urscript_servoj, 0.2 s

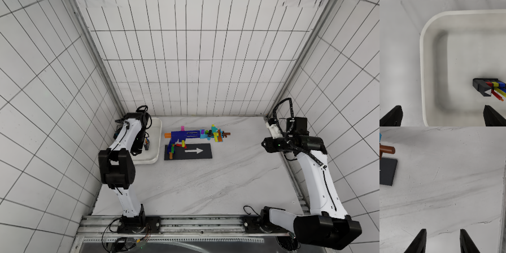R joints -9 70 77 -63 -11 -15, 300 -317 270, 57 11 -82, 17 -98 -1, 35. L joints 0 107 96 -80 -21 -93, 349 360 162, 0 35 -94, 100 2 0, 81. Camera -120 61 893, 65 0 -76, 0 -100 0
servoj([-0.1608, 1.2190, 1.3477, -1.1027, -0.1992, -0.2554]) # right
rq_move(159) # right
servoj([-0.0047, 1.8677, 1.6792, -1.3929, -0.3613, -1.6280]) # left
rq_move(34) # left

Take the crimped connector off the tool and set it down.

rq_move(157) # right
servoj([0.0031, 1.7986, 1.6276, -1.4007, -0.3524, -1.6023]) # left
